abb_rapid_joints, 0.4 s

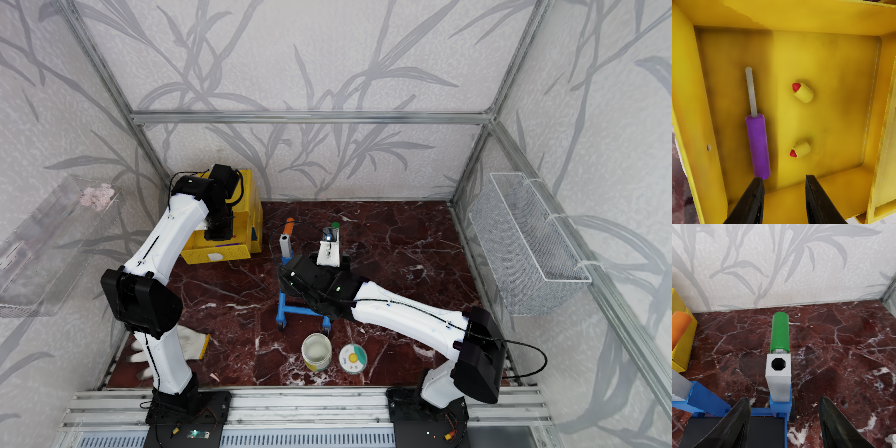R joints 61 87 73 -37 57 44, 304 -61 261, 90 -12 -43, -13 -99 2, 53. L joints -13 110 116 -82 -15 -109, 405 256 228, 27 21 -94, 95 10 30, 30. Camera -119 -61 903, 63 -1 -77, -1 -100 1
T_ROB_R: MoveAbsJ [60.8,86.8,72.7,-37.2,56.9,44.4], vmax, fine, tool0;
T_ROB_R: g_MoveTo 52.6;
T_ROB_L: MoveAbsJ [-12.8,110.4,115.6,-82.0,-15.2,-109.5], vmax, fine, tool0;
T_ROB_L: g_MoveTo 30.1;

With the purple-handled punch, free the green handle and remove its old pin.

T_ROB_R: g_MoveTo 52.2;
T_ROB_L: MoveAbsJ [-12.4,111.5,116.0,-84.4,-16.2,-110.0], vmax, fine, tool0;
T_ROB_L: g_MoveTo 28.7;
